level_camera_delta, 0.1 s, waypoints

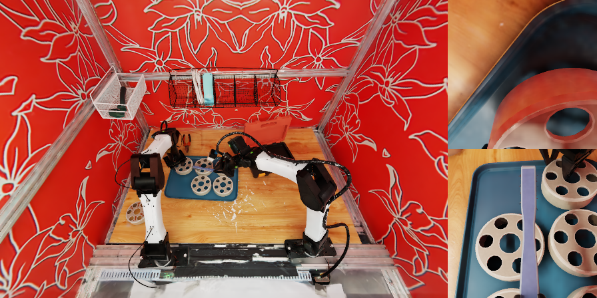R -53 728 471, -76 64 9, 12 0 99, 12. L -271 827 557, -1 100 1, 83 0 56, 41. Camera 865, -2 77 64, 100 2 0

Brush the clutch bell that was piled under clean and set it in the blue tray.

R500500499500500500488 L504505500499501499480
